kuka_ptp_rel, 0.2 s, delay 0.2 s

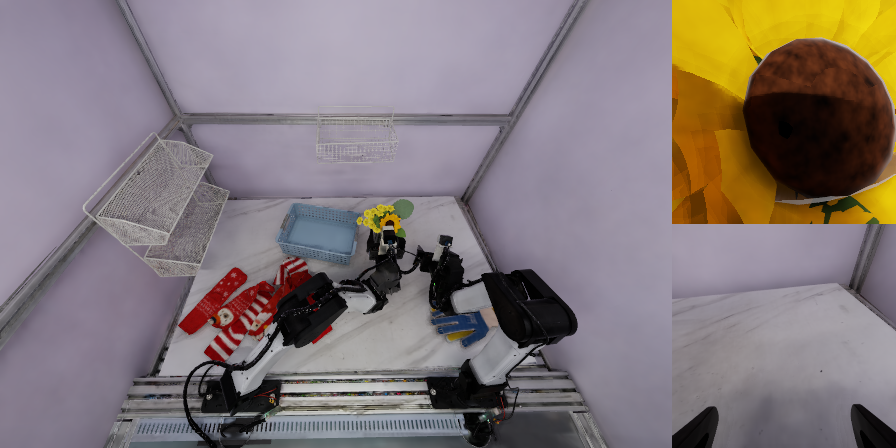R joints 4 102 25 58 14 5, 417 -305 67, 94 -16 -31, -17 -98 -1, 92. L joints -59 136 85 69 -57 10, 414 -106 190, 99 -1 15, -2 -100 9, 67. Camera -55 57 795, 63 -1 -77, -2 -100 1

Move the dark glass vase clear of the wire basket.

L: PTP_REL {A1 0.01, A2 0.23, A3 -0.27, A4 -1.02, A5 -0.03, A6 -0.26}
L: GRIP(91.4)
